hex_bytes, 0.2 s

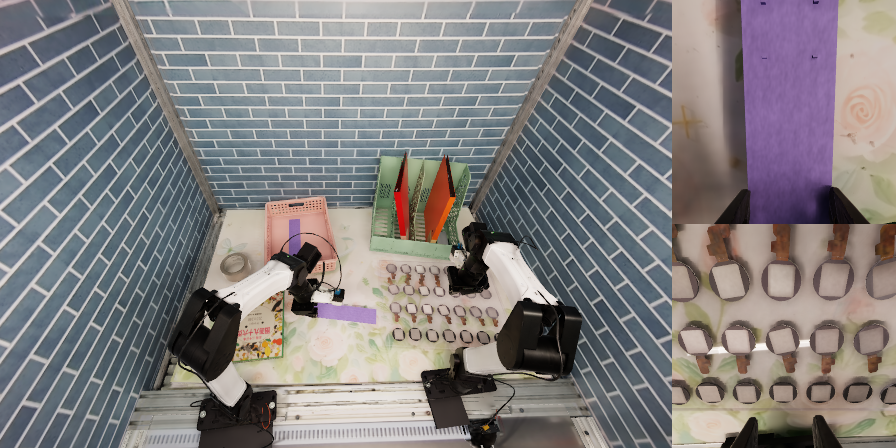R 380 757 400, -1 100 -1, 100 1 -4, 33. L -59 806 368, 28 96 -3, -10 0 -99, 46. Camera 891, 1 75 66, 100 -1 0

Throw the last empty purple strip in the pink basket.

800800800800800800A6C81474874386F80464589A
